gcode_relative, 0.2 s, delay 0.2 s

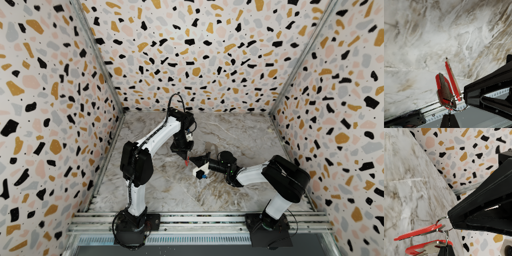R 257 55 151, 34 93 -12, 46 -5 89, 2. L 256 89 171, -26 -18 -95, -25 -94 24, 2. Camera -144 77 874, 64 -3 -76, -1 -100 3

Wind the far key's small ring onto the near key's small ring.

T1 G91 G1 X-1.5 Y-1.1 Z-0.6 A0.3 B0.2 C-0.3 S0.0
T2 G91 G1 X0.0 Y0.0 Z0.0 A0.0 B0.0 C0.0 S0.0
